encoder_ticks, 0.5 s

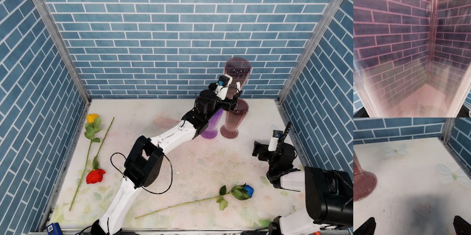R joints -10 89 22 42 -1 0, 380 -367 85, 89 -13 -44, -15 -99 -1, 93. L joints -43 137 119 23 0 0, 516 -178 312, 73 -68 8, -68 -73 0, 81. Camera -119 58 893, 64 -1 -77, -1 -100 0
1938,3059,2296,2520,2033,2050,93,1560,3606,3400,2310,2047,2044,81

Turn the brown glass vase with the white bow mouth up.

1938,3059,2296,2520,2033,2050,93,1565,3579,3503,2118,2048,2095,60
